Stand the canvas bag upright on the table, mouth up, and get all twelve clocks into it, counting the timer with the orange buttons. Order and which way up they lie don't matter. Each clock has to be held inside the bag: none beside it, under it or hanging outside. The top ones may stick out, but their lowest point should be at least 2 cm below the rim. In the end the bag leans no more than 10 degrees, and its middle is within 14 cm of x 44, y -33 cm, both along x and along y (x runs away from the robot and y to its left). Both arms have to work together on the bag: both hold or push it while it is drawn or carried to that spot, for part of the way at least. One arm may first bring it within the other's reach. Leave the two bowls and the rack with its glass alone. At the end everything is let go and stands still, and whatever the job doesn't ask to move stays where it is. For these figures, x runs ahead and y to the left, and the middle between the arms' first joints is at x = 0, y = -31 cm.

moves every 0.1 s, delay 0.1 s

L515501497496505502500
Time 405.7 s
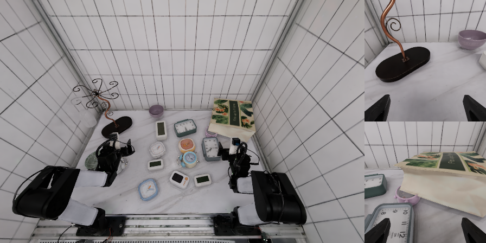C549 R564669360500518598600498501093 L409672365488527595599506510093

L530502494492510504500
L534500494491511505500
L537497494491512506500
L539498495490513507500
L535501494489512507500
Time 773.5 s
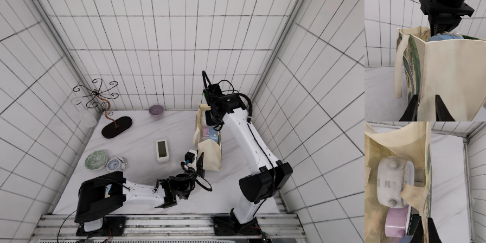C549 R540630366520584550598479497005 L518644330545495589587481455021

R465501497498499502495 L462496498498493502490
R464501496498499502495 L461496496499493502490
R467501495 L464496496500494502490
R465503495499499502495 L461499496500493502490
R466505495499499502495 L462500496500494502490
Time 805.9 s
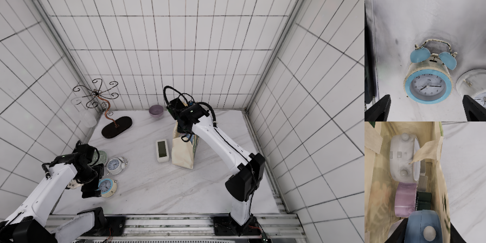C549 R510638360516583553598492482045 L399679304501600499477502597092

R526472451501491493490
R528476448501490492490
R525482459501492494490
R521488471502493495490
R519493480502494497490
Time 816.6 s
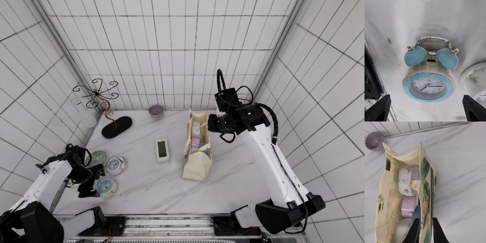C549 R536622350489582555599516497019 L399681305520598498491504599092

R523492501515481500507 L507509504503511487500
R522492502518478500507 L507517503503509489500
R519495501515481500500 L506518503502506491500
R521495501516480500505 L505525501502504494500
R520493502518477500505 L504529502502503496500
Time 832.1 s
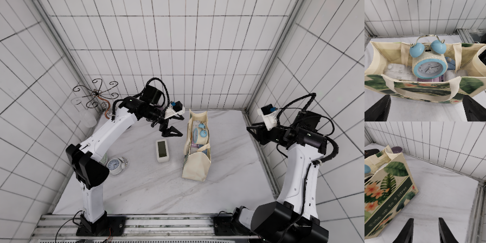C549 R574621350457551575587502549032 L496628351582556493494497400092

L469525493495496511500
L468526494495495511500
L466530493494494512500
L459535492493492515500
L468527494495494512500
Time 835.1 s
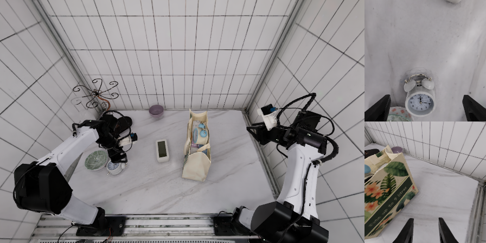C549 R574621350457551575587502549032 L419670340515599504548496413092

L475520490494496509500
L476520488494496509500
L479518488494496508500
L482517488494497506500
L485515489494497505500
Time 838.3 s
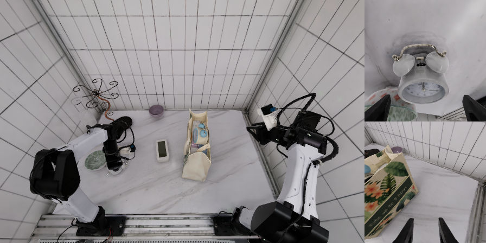C549 R574621350457551575587502549032 L405683334478596484549497413092

L495532499498501508500
L497534501501500504500
L500530507504500502500
L501518510505500501500
L503512509504500500500
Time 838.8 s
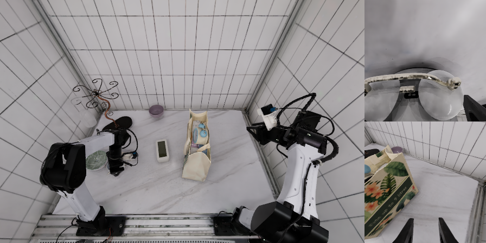C549 R574621350457551575587502549032 L402693331468592480548497412092

L504511507503500499500
L505511506
L505510506502500498494
L505510505502500498494
L505510504501500498488
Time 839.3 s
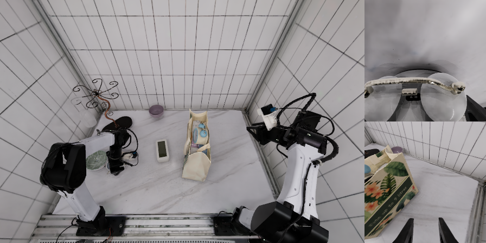C549 R574621350457551575587502549032 L401694332466592482548500412086

L506509503501500497488
L507509501500500497488
L508509500499500496488
L507509500499500496494
L507509500499500496494
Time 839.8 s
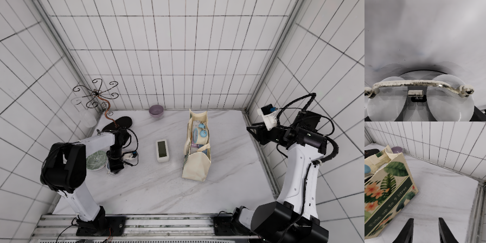C549 R574621350457551575587502549032 L401694333465592483548502412078

L508509500499500496494
L508509500499500496504
L508509500499500496500
L507509500499500496500
L508509500499500496500
L508509500499500496500
L507509500499500496500
L507509500499500496500
L507509500499500496500
L517505505499500496500
L526502510499500496500
L530486512499500496500
L531470512500500495500
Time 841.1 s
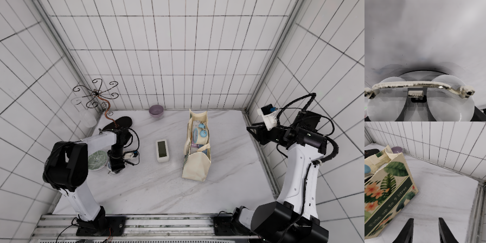C549 R574621350457551575587502549032 L403694335465592482548502412078

L532453506504497493500
L531440501507494493500
L535436493512491491500
L540432491517489489500
L542433490520487487500
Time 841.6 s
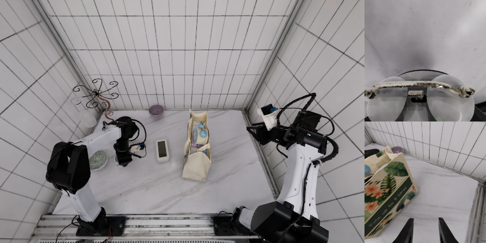C549 R574621350457551575587502549032 L416681339473596489550504414078

L543437492521486486500
L543441494521485486500
L543443495522484485500
L543443497523484485500
L543442498524484484500
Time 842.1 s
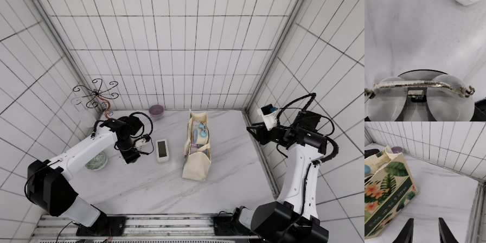C549 R574621350457551575587502549032 L435662336488599512563516424078

L543442500525483483500
L542443501526483483500
L541443503527483483500
L540442506529482483500
L539441508530482482500
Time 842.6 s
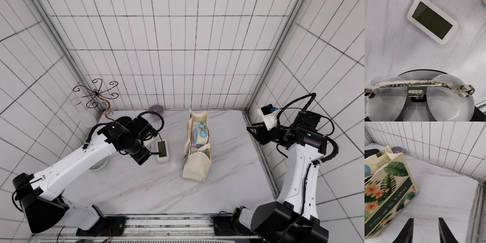C549 R574621350457551575587502549032 L451650332499595530574521436078

L538440509531481481500
L538439509531481480500
L538437510532481479500
L538438510532481478500
L537441511532480478500
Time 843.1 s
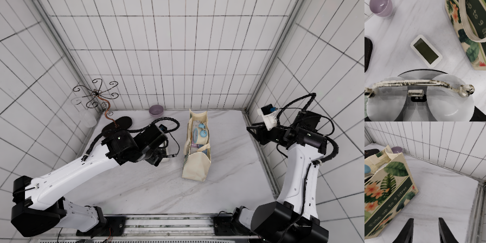C549 R574621350457551575587502549032 L468638330506584554585524453078

L537445512531480479500
L538447512531480479500
L525453512525484482500
L524451510525484481500
L525448509527484480500
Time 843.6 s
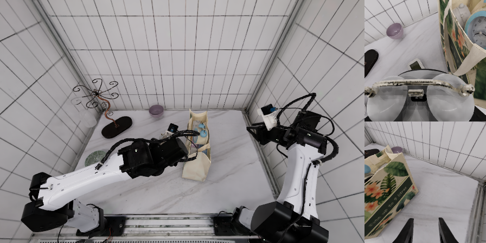C549 R574621350457551575587502549032 L483630330508566575593522471078

L532445508530483478500
L537447504530483478500
L537451506527484479500
L536453509525485480500
L530456509522487482500
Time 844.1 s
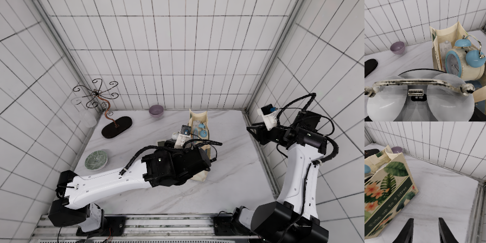C549 R574621350457551575587502549032 L499623331505545589598514487078

L526460509517489484500
L526464505512493484500
L524468502509496485500
L518473501507497488500
L512475503507496489500
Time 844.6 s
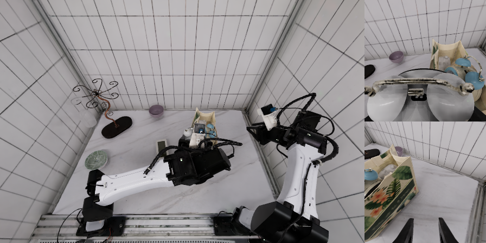C549 R574621350457551575587502549032 L512619334502534594599510495078

L509476504507496490500
L507477504507496491500
L506478506506496491500
L506478507506496491500
L505479508506495491500
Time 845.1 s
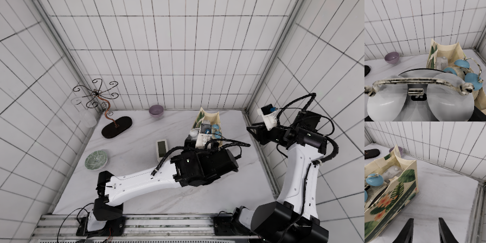C549 R574621350457551575587502549032 L516619334503534594599508493078

L502479508506495492500
L498480508506495492500
L495480508506495492500
L494480508506495492500
L494480507506495492500
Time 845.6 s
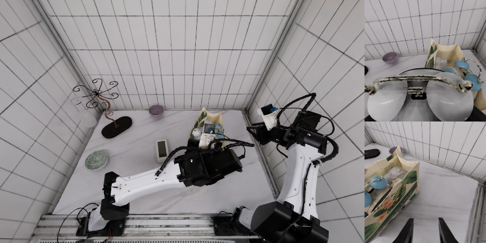C549 R574621350457551575587502549032 L519619334504534594599508493078

L494480508506495492500
L494480507506495492500
L494481507506495493500
L493482506505495494500
L493485505504496495500
L495490502502498498500
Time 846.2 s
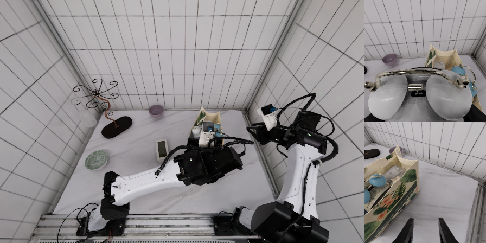C549 R574621350457551575587502549032 L517614338500528596600499500078

L501500493499502502500
L504504489497504503500
L505504489497505503500
L504504492497504503500
L502503495498503502500
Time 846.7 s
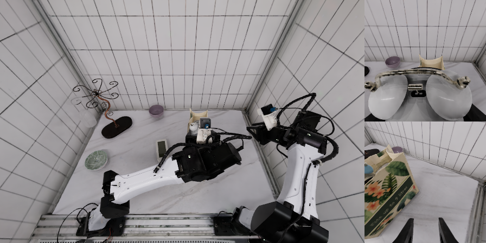C549 R574621350457551575587502549032 L517613337500526596600499501078

L500503498498502502500
L500502499
L500502499
hold
hold
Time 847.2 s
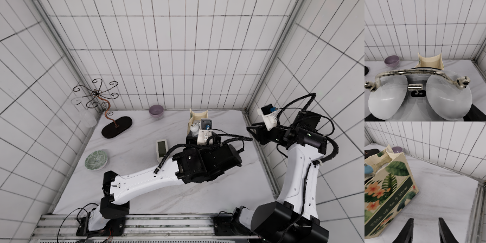C549 R574621350457551575587502549032 L517614336501528596600501499078

hold
L499497500
L498496500
L499497500
L499498500
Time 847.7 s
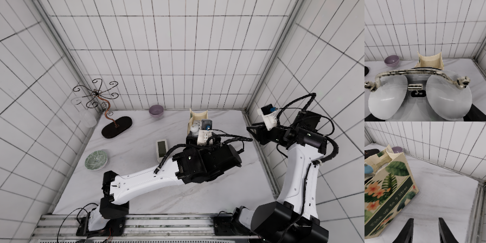C549 R574621350457551575587502549032 L517614336501528596600502498078

hold
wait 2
L503505498501497501500
L505510497501495503500
L505511497501495503500
L505523498500495506500
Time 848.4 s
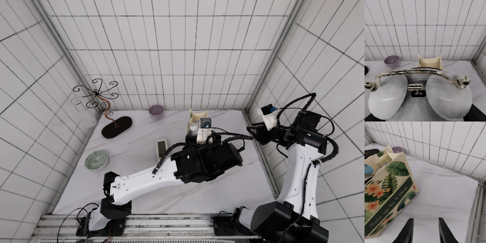C549 R574621350457551575587502549032 L518610335501527596600496500078

L503532500499496510500
L503529501499496508500
L502522502500497506500
L503520502500497504500
L503521502500498504500
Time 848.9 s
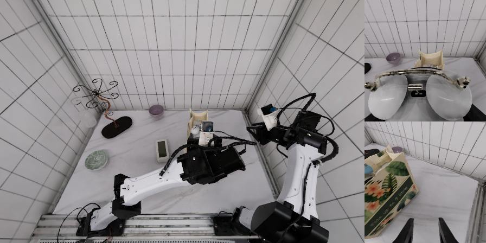C549 R574621350457551575587502549032 L518615335498530595600501502078

L503523502499498504500
L503523502499498504500
L502510501
L502508501
L502508501
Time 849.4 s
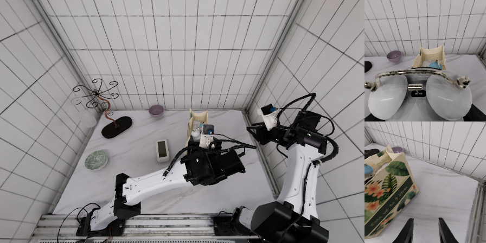C549 R574621350457551575587502549032 L518620335496531595600504503078

L502508502
L502508502
L502508502
L502508502
L502508502
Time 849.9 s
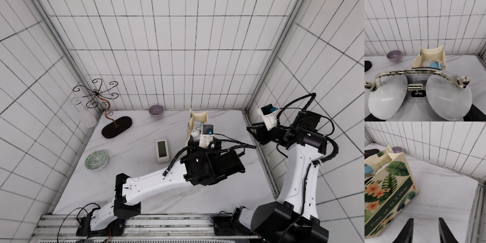C549 R574621350457551575587502549032 L518620335496531595600503503078

L502508501
L501506501
L500502501
hold
L499497501
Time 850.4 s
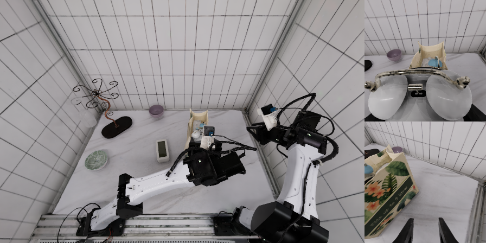C549 R574621350457551575587502549032 L519623335495532595600505503078

L499497501
L499498500
hold
hold
hold
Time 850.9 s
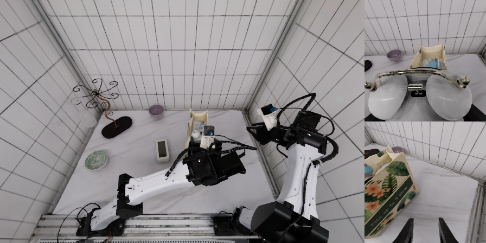C549 R574621350457551575587502549032 L519622335495531595600505503078

L500505500499500500500
L500509500498500500500
L500512500497500501500
L500512500496501500500
L501510499496501499500
L501512499495501499500
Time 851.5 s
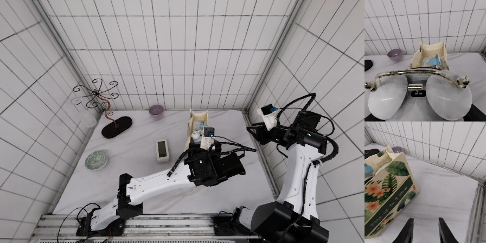C549 R574621350457551575587502549032 L519625335494532595600507504078

L501507498495501497500
L501509498495501497500
L501508499495502498500
L501508499495502498500
L501505499495502498500
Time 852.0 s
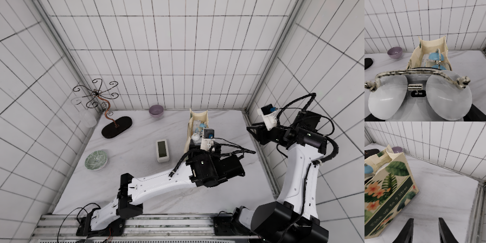C549 R574621350457551575587502549032 L519629335493533594600508504078

L500498499496502497500
L499496499497501497506
L499496499497501497500
L499496499497501497500
L499497500498501498500
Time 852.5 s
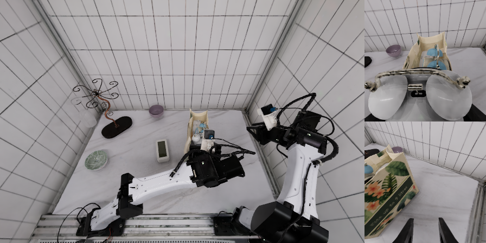C549 R574621350457551575587502549032 L519629335495535593600507503078

L498498500
L498497500
L499496499
L499496499500500499515
L499497500501500499515
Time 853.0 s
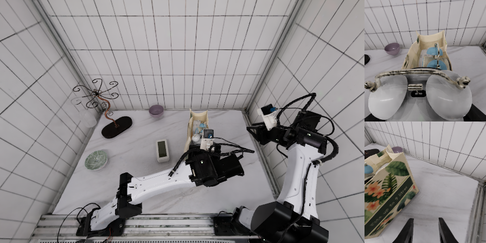C549 R574621350457551575587502549032 L519629335495537593600506503080

L499497500501500500509
hold
L501503500
L502506500
L502506500
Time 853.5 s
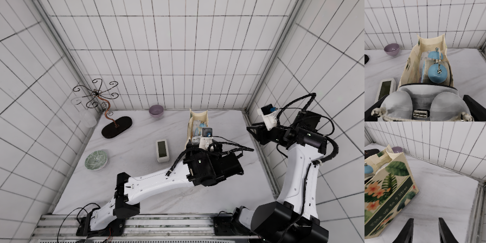C549 R574621350457551575587502549032 L519627335497537593600503503092

L501506500
L502506500
L502506500
L502506500
L502506500
L502507500
L502505500
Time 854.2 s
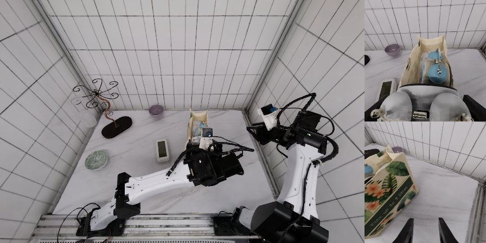C549 R574621350457551575587502549032 L519627335496536593600504503092

L501502500
hold
hold
hold
hold
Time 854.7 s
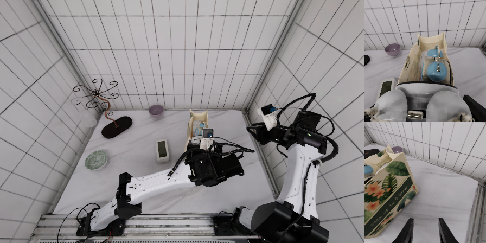C549 R574621350457551575587502549032 L519628335496536593600505503092

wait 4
L499497490503501498500
L498494479505502496500
L494488467505507496500
L493481456503512492500
L494481465502511492500
L483479478498511493500
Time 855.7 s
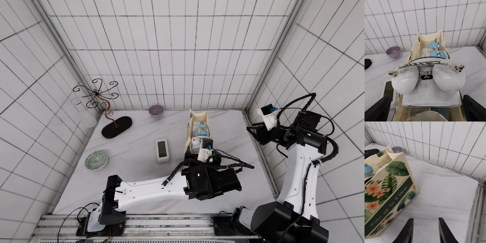C549 R574621350457551575587502549032 L517628325501531595600508496092

L473480490494510493500
L462483493491511495500
L460481496489512494500
L459484498488512495500
L460489499486512497500
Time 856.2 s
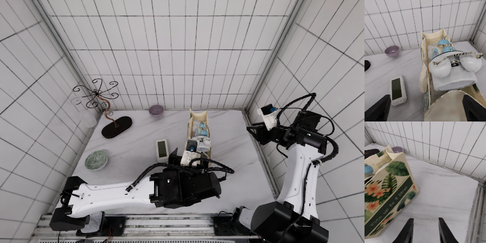C549 R574621350457551575587502549032 L503623320512537592599506485092

L475496498489510498500
L476500499485507502500
L473506500480505506500
L468515505476501508500
L467520508474498507500
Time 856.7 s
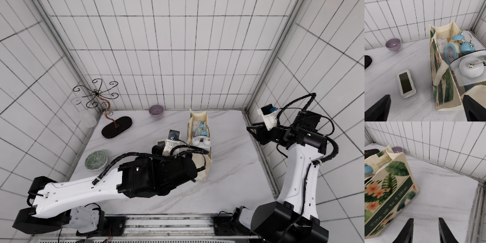C549 R574621350457551575587502549032 L490620323515551585598506479092

L471533508473497507500
L476543509473497506500
L484540505477498504500
L487540505479498502500
L489541506479497500500
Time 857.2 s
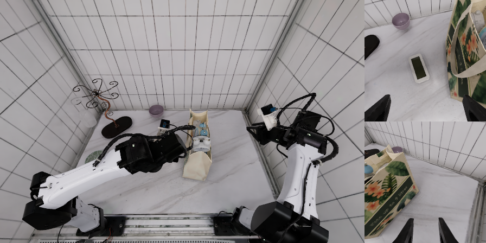C549 R574621350457551575587502549032 L479629330503572570598510485092

L489543508480497500500
L490546510479496500500
L492547510480497499500
L493546511480496498500
L493546512480496497500
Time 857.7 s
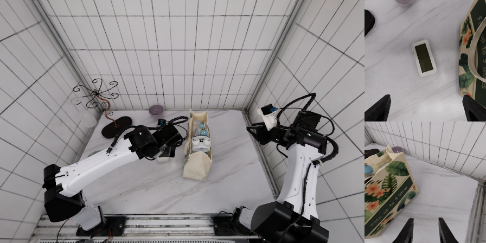C549 R574621350457551575587502549032 L472643337495585553599511492092

L496544514481495495500
L497544515481495495500
L499543516482495494500
L501540517482494493500
L503533518484494492500
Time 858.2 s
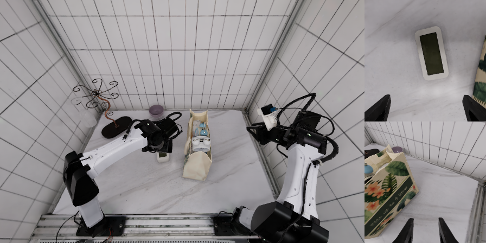C549 R574621350457551575587502549032 L466663346489595529599512501092

L505530521484493490500
L505527519484493490500
L505526516484493491500
L504518506487495493500
L504514502488496494500
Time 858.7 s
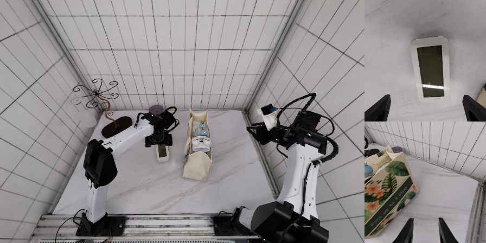C549 R574621350457551575587502549032 L466674357492599515599506510092

L504510500489497494500
L504509503490496494500
L502511502490496495500
L502510499491496496500
L502508498491497496500
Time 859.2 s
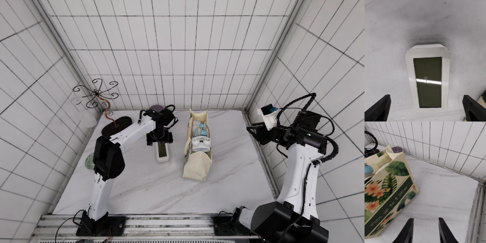C549 R574621350457551575587502549032 L467678361495600507599504514092

L502507497492497496500
L502507498492497496500
L501507498492497496500
L502505497493497496500
L502504494494498496500
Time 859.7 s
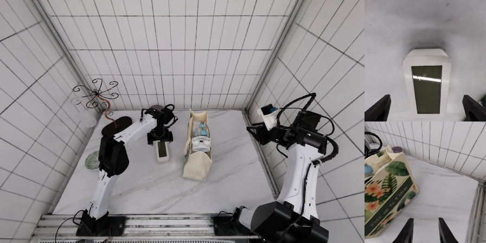C549 R574621350457551575587502549032 L467680364496600502599503517092

L502502492495498497500
L503501493495499497500
L503501493495499497500
L503501493496499497500
L502502494496499497500
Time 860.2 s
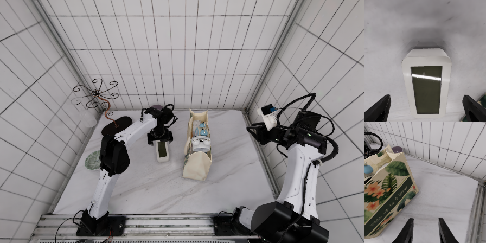C549 R574621350457551575587502549032 L467681363497600500599503517092

L500502496497499498500
L499502497
L499502498
L499502498
L499502499
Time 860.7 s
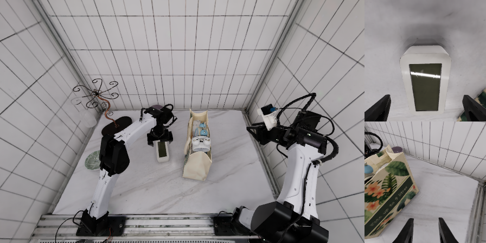C549 R574621350457551575587502549032 L467681363500600497598501518092

hold
hold
hold
L502512498497498500500
L503525495493497499500
L503536496493497499500
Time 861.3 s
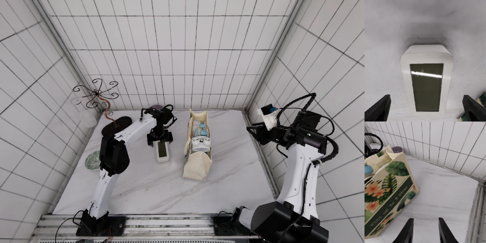C549 R574621350457551575587502549032 L467682362499600496598502519092

L502541498495498499500
L502534501
L504525505502500498500
L506514508504500497500
L505507508504500497500
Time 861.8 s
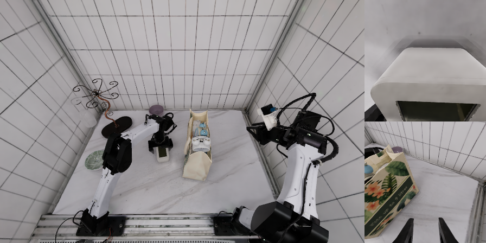C549 R574621350457551575587502549032 L466696359498599488598504520092

L504503507503500498494
L503500505502500499494
L503499505502500499488
L503499504502500499488
L502499504501500499488
